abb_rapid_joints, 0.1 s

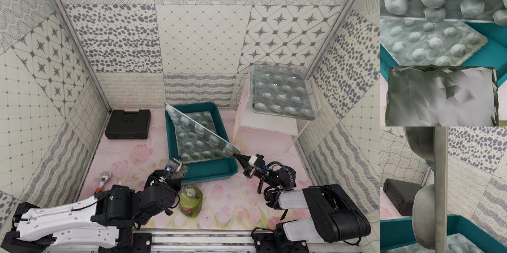R joints 9 82 10 86 -47 -12, 278 -137 217, 55 82 16, 74 -57 37, 4. L joints -81 48 55 -50 -47 -22, 159 112 278, 78 -38 -49, -51 -84 -16, 51. Camera -119 55 884, 64 0 -77, 0 -100 0
T_ROB_R: MoveAbsJ [9.3,82.2,10.5,86.3,-47.2,-11.6], vmax, fine, tool0;
T_ROB_R: g_MoveTo 3.7;
T_ROB_L: MoveAbsJ [-80.5,47.7,54.8,-49.8,-46.7,-22.1], vmax, fine, tool0;
T_ROB_L: g_MoveTo 51.0;

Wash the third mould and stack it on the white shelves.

T_ROB_R: MoveAbsJ [8.9,83.1,10.8,86.7,-48.1,28.3], vmax, fine, tool0;
T_ROB_R: g_MoveTo 0.0;
T_ROB_L: g_MoveTo 46.6;
